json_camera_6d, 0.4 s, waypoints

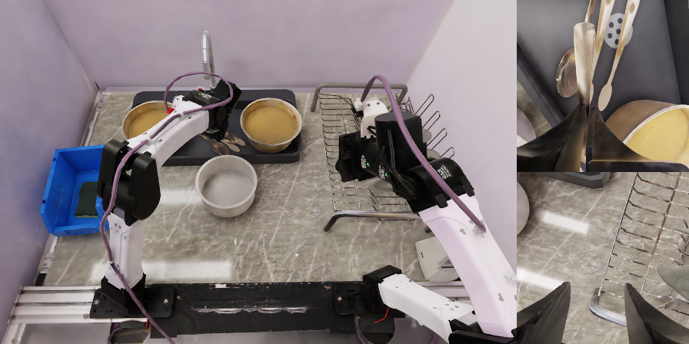R 206 -25 700, -24 -29 92, 96 -23 18, 50. L -133 -122 923, -35 -2 94, 34 -93 11, 8. Camera 860, 2 -51 -86
{"right": {"position": [0.206, -0.025, 0.700], "rotation": [-0.164, -0.927, -0.338, 0.956, -0.234, 0.176], "gripper": 0.050}, "left": {"position": [-0.133, -0.122, 0.923], "rotation": [-0.870, -0.361, -0.337, 0.345, -0.932, 0.109], "gripper": 0.008}}

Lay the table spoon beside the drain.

{"right": {"position": [0.206, -0.025, 0.700], "rotation": [-0.164, -0.927, -0.338, 0.956, -0.234, 0.177], "gripper": 0.050}, "left": {"position": [-0.137, -0.163, 0.980], "rotation": [-0.808, -0.446, -0.385, 0.472, -0.881, 0.029], "gripper": 0.000}}
